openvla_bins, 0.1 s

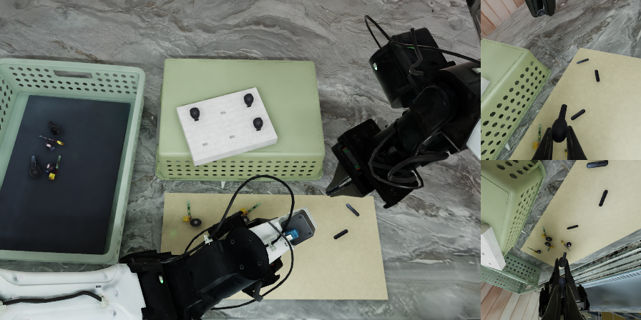R 131 38 602, -45 44 78, 54 83 -16, 5. L 51 100 652, 59 -29 76, 50 86 -6, 14. Camera 712, 6 -44 -90

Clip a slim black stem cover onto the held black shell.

124 131 126 127 128 128 2 128 129 128 128 129 126 0
